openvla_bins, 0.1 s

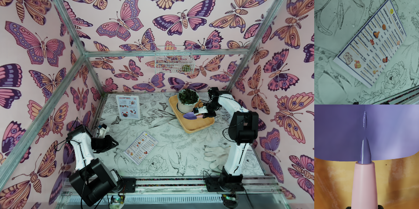R 341 83 950, -18 55 81, -12 -83 54, 21. L -243 236 757, 55 30 78, 79 -50 -37, 25. Camera 880, -1 -64 -77

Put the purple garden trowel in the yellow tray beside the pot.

129 133 135 129 128 129 0 128 128 128 128 128 128 71
